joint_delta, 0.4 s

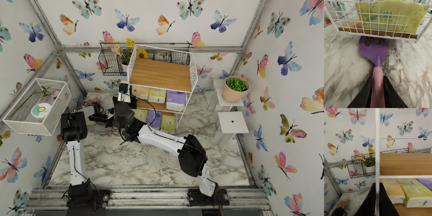R joints 61 118 105 30 65 -8, 394 86 401, 99 -9 13, -7 -99 -14, 4. L joints 8 144 105 -56 62 94, 465 226 13, 8 -88 -47, -99 -10 1, 21. Camera -115 -61 889, 62 -1 -78, -1 -100 1

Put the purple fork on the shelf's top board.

R501499499542498492496 L501460428586502441479
